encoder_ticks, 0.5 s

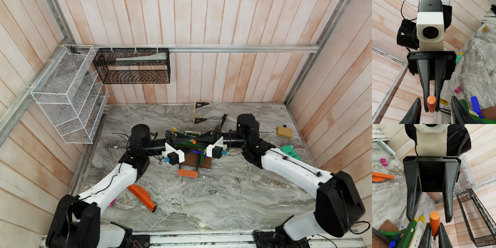R joints 30 86 58 15 -53 -69, 295 19 278, 11 99 -13, 53 5 84, 10. L joints -21 76 45 27 62 61, 275 40 284, 12 -99 -3, -54 -4 -84, 39. Camera -123 71 887, 63 -2 -78, -2 -100 0
2394,3022,2710,2219,1448,1262,10,1804,2914,2561,2359,2750,2737,39

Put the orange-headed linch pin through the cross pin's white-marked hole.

2394,3022,2710,2219,1448,1262,0,1800,2920,2570,2366,2741,2734,39
